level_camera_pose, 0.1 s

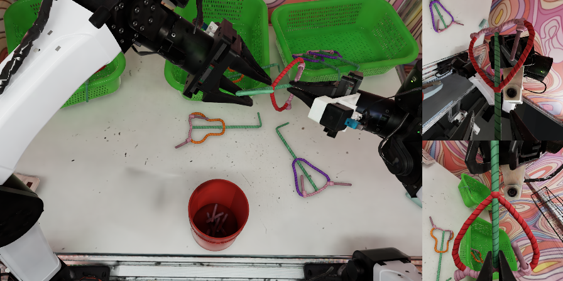R 157 405 309, -87 12 47, 21 -79 58, 7. L 73 353 266, 86 45 -25, 51 -81 29, 38. Camera 690, 3 89 45, 100 -3 0
R539601327413512547521421558007 L518588317586545475551419529038

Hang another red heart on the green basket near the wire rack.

R539601327413512547521421558005 L519587316586545478550418527038
